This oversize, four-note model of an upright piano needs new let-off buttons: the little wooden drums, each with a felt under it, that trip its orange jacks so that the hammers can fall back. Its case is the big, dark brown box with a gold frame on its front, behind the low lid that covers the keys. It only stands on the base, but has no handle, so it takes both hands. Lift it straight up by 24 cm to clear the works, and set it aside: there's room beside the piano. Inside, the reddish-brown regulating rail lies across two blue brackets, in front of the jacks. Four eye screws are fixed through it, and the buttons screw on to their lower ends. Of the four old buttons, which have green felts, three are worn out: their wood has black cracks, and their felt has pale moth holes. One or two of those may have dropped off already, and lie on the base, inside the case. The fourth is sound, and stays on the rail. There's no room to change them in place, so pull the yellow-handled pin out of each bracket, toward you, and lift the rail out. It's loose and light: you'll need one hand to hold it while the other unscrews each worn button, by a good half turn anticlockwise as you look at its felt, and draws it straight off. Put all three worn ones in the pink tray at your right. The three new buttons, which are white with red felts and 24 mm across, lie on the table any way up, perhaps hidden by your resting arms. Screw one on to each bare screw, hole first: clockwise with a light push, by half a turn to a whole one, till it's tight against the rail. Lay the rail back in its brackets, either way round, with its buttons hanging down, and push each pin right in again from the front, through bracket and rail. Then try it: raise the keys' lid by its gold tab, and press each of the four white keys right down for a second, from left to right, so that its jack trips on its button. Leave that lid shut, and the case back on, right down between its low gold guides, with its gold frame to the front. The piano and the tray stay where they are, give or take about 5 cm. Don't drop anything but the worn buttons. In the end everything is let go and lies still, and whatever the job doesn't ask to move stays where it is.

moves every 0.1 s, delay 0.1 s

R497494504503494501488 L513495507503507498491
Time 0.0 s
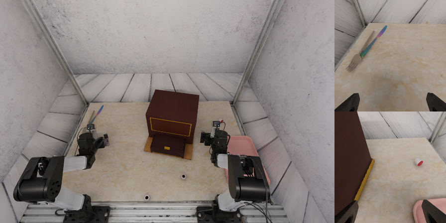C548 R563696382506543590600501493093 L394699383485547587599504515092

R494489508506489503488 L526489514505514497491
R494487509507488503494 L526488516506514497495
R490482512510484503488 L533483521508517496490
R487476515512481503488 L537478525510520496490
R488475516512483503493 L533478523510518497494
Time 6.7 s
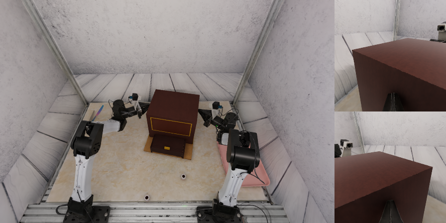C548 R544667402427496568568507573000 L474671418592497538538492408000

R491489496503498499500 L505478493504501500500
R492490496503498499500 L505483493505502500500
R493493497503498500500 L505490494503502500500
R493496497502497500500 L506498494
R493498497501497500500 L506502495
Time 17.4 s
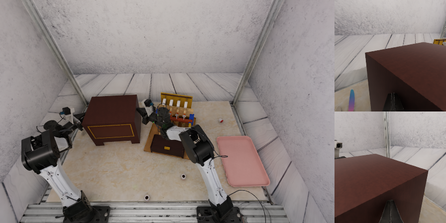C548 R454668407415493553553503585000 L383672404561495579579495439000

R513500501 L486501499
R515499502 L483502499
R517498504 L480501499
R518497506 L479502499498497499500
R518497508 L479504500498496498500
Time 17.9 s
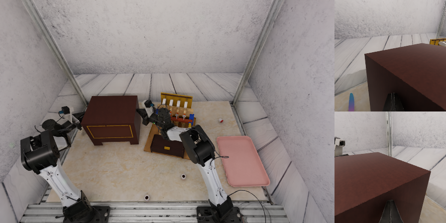C548 R454668405414493550550503586000 L383670404564495576576498436000

R519498510499503500500 L480506501497495497500
R519498512499504500500 L480506501497495497500
R519498512499504500500 L480506502498494498500
R519498512499504500500 L480506502498494498500
R519498513499505500500 L481507502498494497500
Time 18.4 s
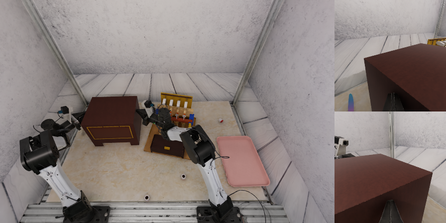C548 R454667404413493548548503588000 L382669403566495575575498434000

R519500514499506500500 L484507503497494497500
R516504513499506500500 L485508503497494498500
R514508513498505499500 L489506503498495498500
R508508509498504499500 L492504503499496499500
R502506505 L496503503
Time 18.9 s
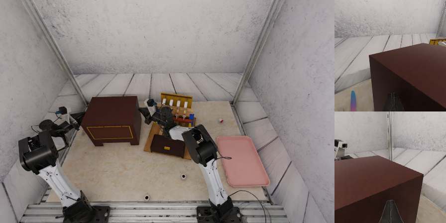C548 R458666406414492550550502586000 L379671403563495577577495436000

R499505502 L498501502
R499506502
R500505501
R499505501
R499505500
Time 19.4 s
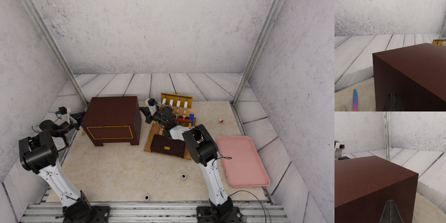C548 R459666407415493552552503585000 L379671404562495578578494438000

R499505500
R499504500
R499503500
R499503500
R499503500
R499502500
R499502500
R499502500
R499502500
R499502500
R499502500
R499502500
R499502500
R499502500
hold
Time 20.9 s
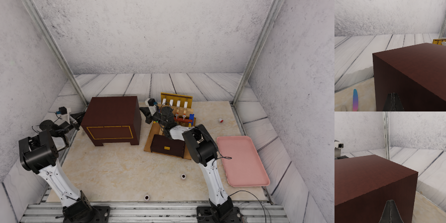C548 R459667407415494552552503585000 L379671404562495578578495438000

hold
hold
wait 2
R505501486500500499500 L498503489498495502500
R511504472499501497500 L496506477496491503500
R516504459499502496500 L494508467494487505500
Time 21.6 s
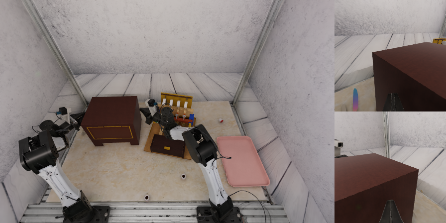C548 R460673405415498552552506585000 L379674402560498580579493440000

R512485468503502499500 L493500475497489505500
R512470470507503501500 L492500476498487507500
R515470469508505501500 L493506473496486506500
R520482461506505498500 L494511464494483505500
R514482472506504499500 L494505474496487505500
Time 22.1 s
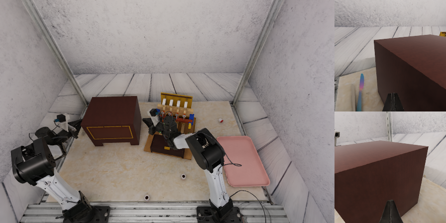C548 R465676389416506554554506584000 L377675390547506588588495453000

R514481473506504499514 L494501473497487505500
R517483471505506499506 L495503470496485504500
R521488461504506498500 L497505460494483503500
R515484472505505500500 L497501471496487503500
R519484479504508499505 L497500470497486503500
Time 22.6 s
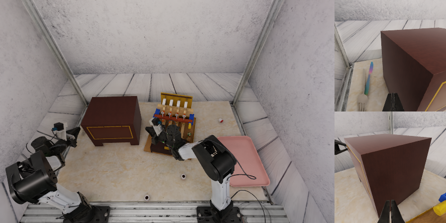C548 R469677376418511556557504582003 L375674377531511594595498469000

R526487482502512499505 L498505466495484501500
R532492477500514497500 L500508457494482500500
R532492482499516497500 L508504459494484501500
R531494490497517497500 L516506463493486501500
R533498495496518497500 L524512464491488499500
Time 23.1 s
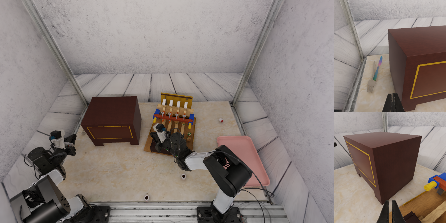C548 R478675368427514567568502573005 L377672363513515598599502487000

R525500497496514498500 L517516475491491497500
R525501499496514499505 L523520484490495496500
R525501500495515499505 L530523491490498496500
R529501499495517499500 L540524491489500496500
R524498499496514499500 L529516492493499497500
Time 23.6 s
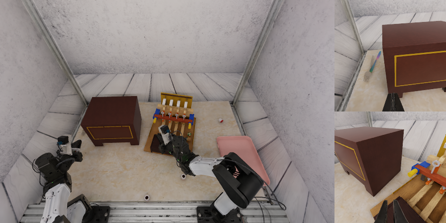C548 R486677367440521577579503561009 L391673357512521597599503487000

R524499500496514499500 L525515494493497497500
R526501501495515499500 L527520496491497497500
R529502500495516499500 L537519495491499497500
R524500500496513500500 L524515496493497498500
R525501500496514499507 L519513499494494498500
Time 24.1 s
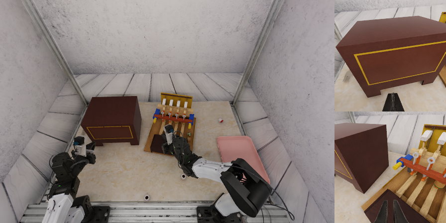C548 R494677368454526585588504547009 L409674354521525595597502478000

R526501500495515499507 L520514503493494499500
R529500500495517499500 L532511506494497499500
R524497499497514500500 L520506506496496499500
R525497500497514500500 L517498511499494499500
R526497501497515500500 L519489517502494499500
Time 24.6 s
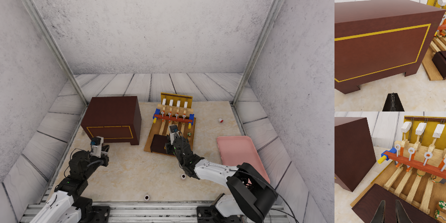C548 R501680368468533589594504533015 L420683355522538590597501476000

R529496501496517500500 L532486521503497498500
R524494501498514500500 L523485518504497498500
R524492502498514500507 L521483521505496497500
R525489503498515501507 L524482523506497496500
R528488504498517501500 L534482527505499496500
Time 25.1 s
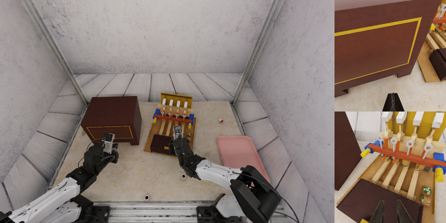C548 R509683367482540590598502518022 L432684360524543587596502473000

R524487504499515501500 L528485522505499496500
R525490504499516501500 L527487521504499496500
R528492504498517500500 L529483523505500495500
R531492505498518500500 L537486527503501495500
R527491504499516500500 L529488521503501496500
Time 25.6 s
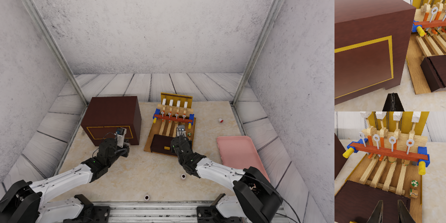C548 R515682367497545589600501503022 L446685368527546584595502468000

R529495508499516500509 L528489520502500496514
R530498512498516500509 L530490522502500496509
R534501516497518499505 L537492526501500496506
R527500513498515499500 L528493520501499497500
R521503519499511500506 L526494522501497497510
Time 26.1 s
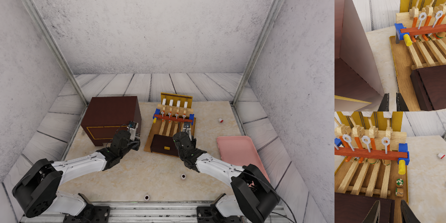C548 R525684371513550586599499486030 L460686375531548582593501464008

R518506527501508500506 L526495525501495497510
R517509534502506500500 L529499529500494498506
R511503530503503502500 L522502522499494499500
R503492520505501503500 L516502519499493499518
R498484513506499503500 L512501517499493499518
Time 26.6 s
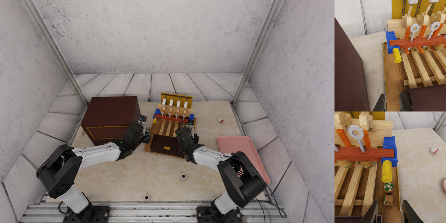C548 R531692379521553582597496478036 L470686384529549582594500467025

R497483509506499503500 L512501517500493499511
R498486507505500502500 L510503514500493499500
R499487506504500502500 L508503511500494500500
R500488505504500501500 L506502509500494500500
R500489505503500501500 L505501509500495499500
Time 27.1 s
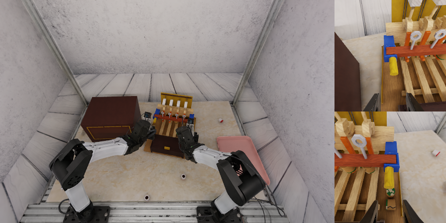C548 R530690381520551584598498478036 L475687390525550583596500472036

R501492503 L505501508500495499500
R501493502 L505501507500495499500
R501496501 L505502507500495500500
R500497500 L504501505500496500500
R500497500 L502501503500497500500
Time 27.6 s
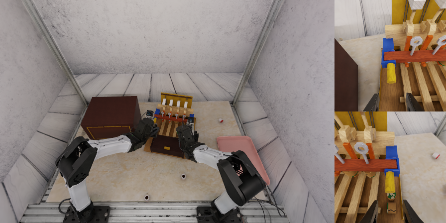C548 R530689381519550584598498478036 L477687393522550584597500475036

R500497499
hold
hold
hold
R500502500
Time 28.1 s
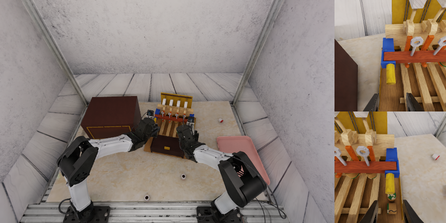C548 R530688381519549585598499479036 L477687393521550584597500476036

R500502500
R500502500
R500502499
R500502499
R500502499
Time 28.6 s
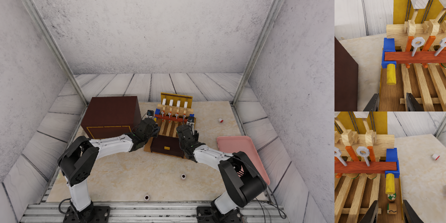C548 R530688381519549585598499479036 L477687393520550584597500477036

R500502499
R500502500
R501503508 L501502508499500499500
R503503517 L503504517498500499500
R504504524 L503506522
R503505525500500501500 L502508522496500500500
R501504522 L499509519496500500500
R500503519 L499508516497500500500
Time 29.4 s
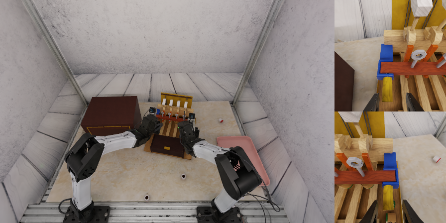C548 R533689389520550584597500477036 L480688401520550584598498478036

R499502513 L499507509497501500500
R498502508 L498506503497501500500
R498502504 L497504501
R498502504 L497503501
R498502503501499499492 L497503501498501500492
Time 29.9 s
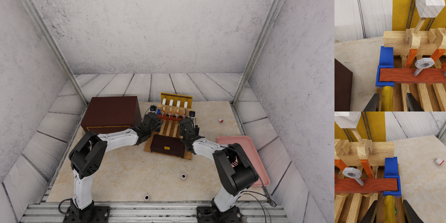C548 R533689391519550584597500477036 L481689403520551584598498478036

R499502503501499499492 L497503501498501500492
R499502502500499500484 L497503501499501500484
R499501501500499500484 L498502500499501500484
R500501501500500500486 L499501500500501500485
R500501501500500500489 L501501499500501500489
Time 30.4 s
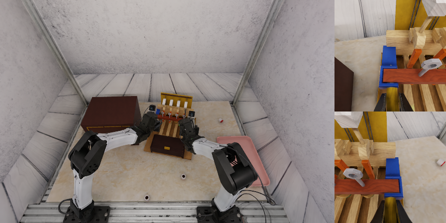C548 R533689392519549585598500478015 L479689403520552583598498478014

R499501500500500500490 L502500498500501500490
R499501500500500500490 L502500498500500500494
R499501500500500500494 L501500498500500500494
R500501501500500500494 L501500499500500500494
R498501489500500500494 L498500488
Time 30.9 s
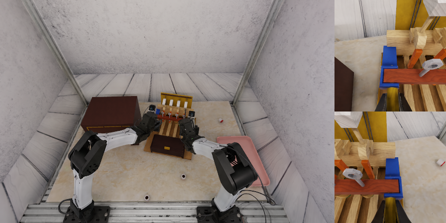C548 R533689392519549585598500478014 L479689403520552583598498478014

R495501477 L496500476
R495502467 L493500466
R493502458 L492499459
R491503455499499500490 L494500457499501501490
R488505454499497501490 L496501456500503501490
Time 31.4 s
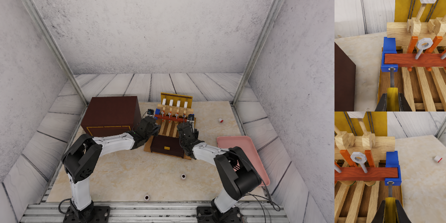C548 R530689383519548585598499479014 L477691393521553582597498476014

R481509457499492501490 L504502458501508500490
R481513462499490500490 L509497464504510498490
R484513470500490499490 L513493473505511496490
R485511476501490500490 L515493477505511496490
R486507480502491501490 L514492482505511496490
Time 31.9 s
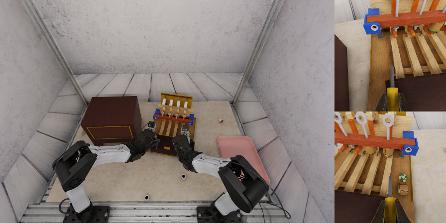C548 R521695370507550586600498493014 L479698377530557577593499464014

R487505483502491501490 L513491484505510496490
R488503485502492501490 L511490487505508496490
R490502487501494501490 L510489489505507496490
R494501489501495501490 L508487493505505496490
R497504491501497500490 L505489496505503497490
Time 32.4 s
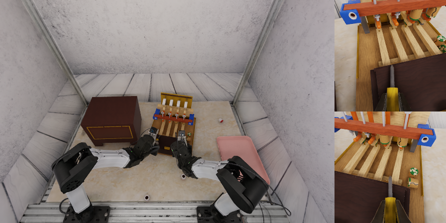C548 R516697367498549587600500502014 L482701371538556573589498455014

R501507492 L503490498505502497490
R501510493 L502494499504501497490
R501513493 L502497499504501498490
R502513492 L502498499503501498490
R502509492 L502499499503500499490
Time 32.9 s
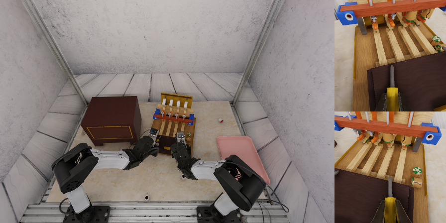C548 R515700367497548587600500503014 L483700371541553574589497454014

R502505493
R503504494
R503505493
R504506493
R503505494
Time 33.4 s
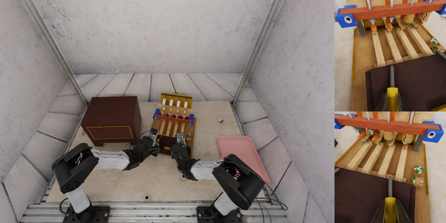C548 R515700366497548588600500504014 L484700371542552574588496453014

R503503495
R503503496 L498499501
R503503496 L498499501
R503503497
R503503498
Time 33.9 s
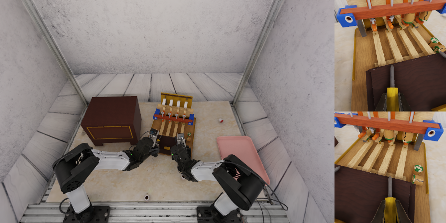C548 R515700365496547588600500504014 L483700371541552575589497454014

R503503498
R502503499
R502503499
R502503499
R502503499
R502503499
R502503499
R502503499
R502503499
R502503499
R502503499
R502503499
R501503499499500499523 L501499500500501500523
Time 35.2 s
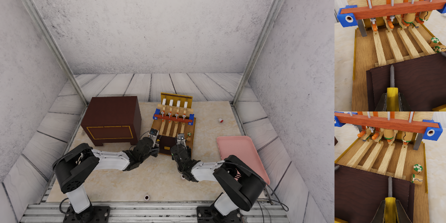C548 R515700365497548588600500504014 L483700371541552575589497454014

R501503499499500499523 L501500500500501500523
R501501500499500500518 L501500500500501500518
R496500501
R495500501499497502500
R495500501499498502500
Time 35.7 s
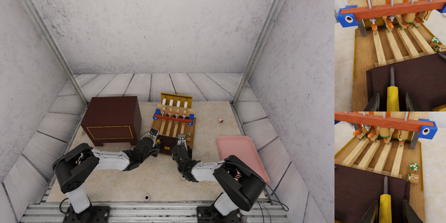C548 R517701365500548588600498501036 L483700371541552575588498453035

R495484496499497502500 L497487492
R495468491499497502500 L493474485
R504460493495502504500 L490462493504495498511
R510453500493507508500 L492455504508491496511
R517462508489511512500 L493465521511485496519
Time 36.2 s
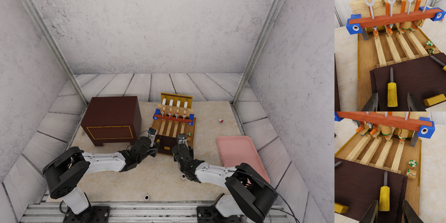C548 R517694361497555584600499504036 L482691369542548578589497454046

R525477510485514513500 L494474533513481496514
R528489510482514513500 L496473541516479495520
R524491510482514514500 L497473545517478494513
R518490514483513515500 L497478533513484495508
R514492517484513515500 L497480521510489495500
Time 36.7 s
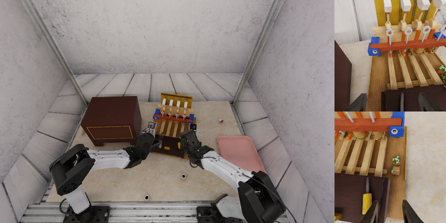C548 R529691364502574567598511484036 L482685380527534590596500471071

R510495520484513515500 L495485511506493496500
R507496522485513515500 L496489509504495497500
R502497526486513515500 L497493507503496498500
R499499528486513515500 L497494507502496499500
R496500530487513514500 L498495506502497499500
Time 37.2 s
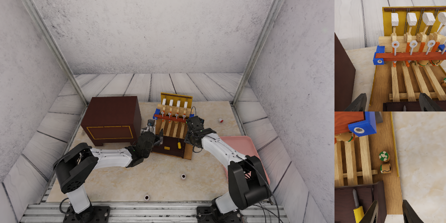C548 R534695369498590543591519463036 L481681382524529593597498476072

R495501529488513512500 L499498504
R496498526492511510500
R497499521496508507500
R499499517500506505505
R499499517502505503500
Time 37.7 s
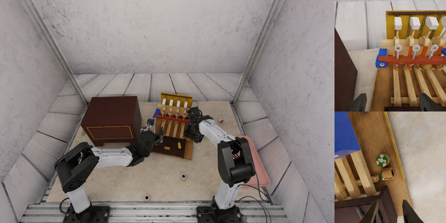C548 R533700374492596527584521449038 L481681383522528593597498478072

R499497519504504502500
R499496522505504502500
R500495523506504502500
R501496524506504502500
R501494523507503501500
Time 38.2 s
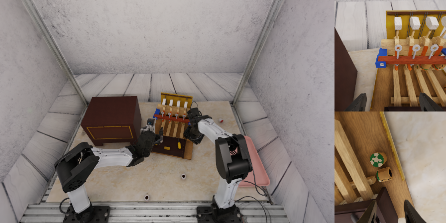C548 R532704374490597522582520446040 L481681383522528593597498478072

R500491523508503501500
R500488523508502500500
R500488523509502500500
R500488523509502500500
R501489521508502500500
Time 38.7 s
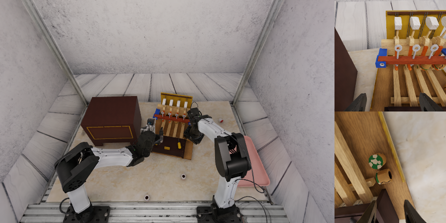C548 R532704375490597522581521445040 L481681383522528593597498478072

R501490519508502500500
R501493514506501500500
R502497508503501499500
R502499503
R502499502
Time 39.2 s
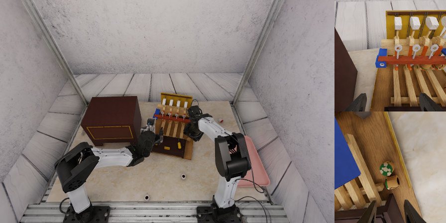C548 R532702379489595528580525446040 L481681383522528593597498478072

hold
hold
hold
hold
hold
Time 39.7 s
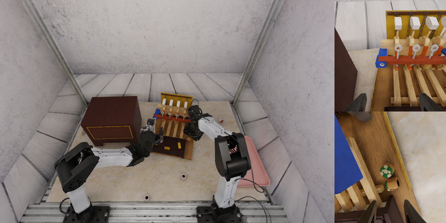C548 R532702380490595529580525446040 L481681383522528593597498478072

R500510502
R500517504
R500518505
R500518505
R500516504
R500516503
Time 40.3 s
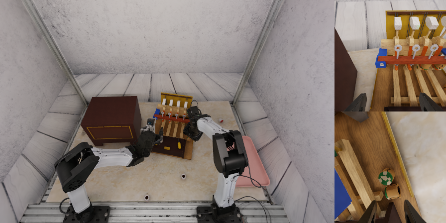C548 R532706382490595528580524445040 L481681383522528593597498477072

R500516500
R500516498
R500516497
R500516497
R500516497
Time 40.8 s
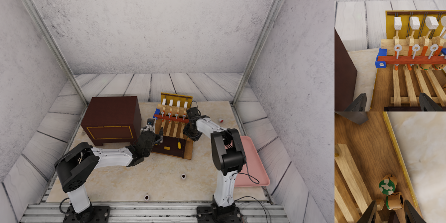C548 R532710384490595529580525446040 L481681383522528593597498477072

R500513496
R500511495
R500509494
R501508494
R501508493498499500495
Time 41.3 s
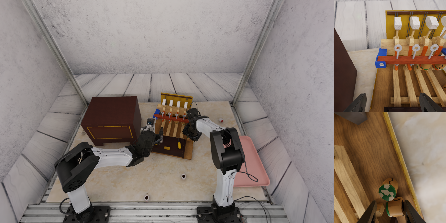C548 R532711385490595530580525446040 L481681383522528593597498477072

R501508493498499500495
R501507494498499500490
R500504497499499500490
R499501499500499500490
R499500499500499500490
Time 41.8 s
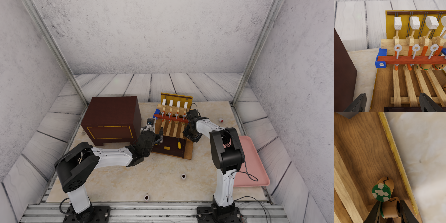C548 R532713383490595528580524445027 L481681383522528593597498477072

R499500499500499500490
R499501499500500500490
R499501499500500500495
R499501499500500500495
R500501499500500500495
